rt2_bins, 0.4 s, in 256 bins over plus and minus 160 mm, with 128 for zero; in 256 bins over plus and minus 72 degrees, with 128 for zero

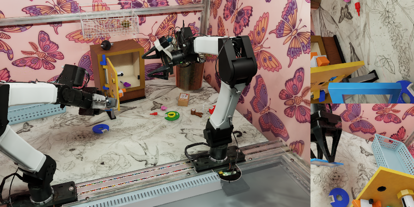R 282 -124 295, 12 97 -20, 91 -3 41, 92. L 242 65 173, 48 -65 -59, -55 30 -78, 40. Camera -685 148 715, 82 -26 -51, -30 -95 0

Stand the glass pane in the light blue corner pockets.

0 106 140 148 125 150 122 0 127 108 155 108 112 116 255
